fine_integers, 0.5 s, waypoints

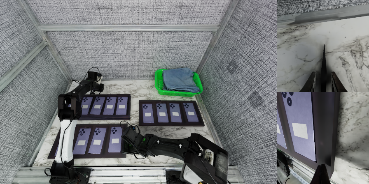R 136 26 47, 5 53 -84, 2 -85 -53, 0. L 639 290 14, 57 -7 -82, -12 -99 0, 29. Camera -47 -58 800, 64 2 -77, 3 -100 0
13551,2570,4651,-25790,-31,-743,0,63934,28958,1393,29578,-1821,9393,2867

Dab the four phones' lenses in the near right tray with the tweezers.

13582,2968,2933,-25691,-108,-600,0,64106,28841,1921,29528,-1831,9595,0
